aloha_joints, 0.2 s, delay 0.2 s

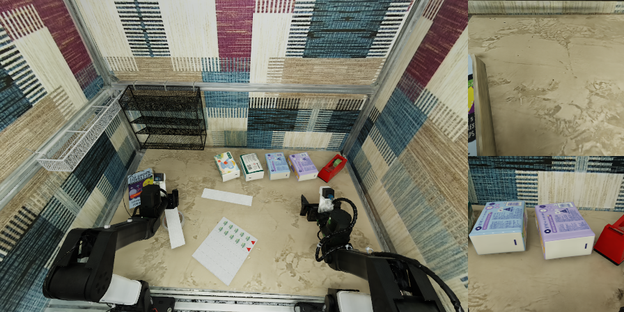R joints 0 76 12 53 -3 -1, 358 -298 129, 98 5 -20, 5 -100 1, 92. L joints -2 83 29 26 -6 -1, 393 308 93, 87 7 -48, 6 -100 -4, 75. Camera -102 -1 834, 69 3 -72, 3 -100 -1
[-0.034, 1.450, 0.505, 0.455, -0.102, -0.013, 0.82, 0.002, 1.318, 0.216, 0.924, -0.054, -0.026, 1.00]

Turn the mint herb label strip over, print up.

[-0.137, 1.322, 0.775, -0.269, -0.261, -0.295, 0.80, 0.094, 1.030, 0.459, 0.217, -0.158, -0.117, 1.00]
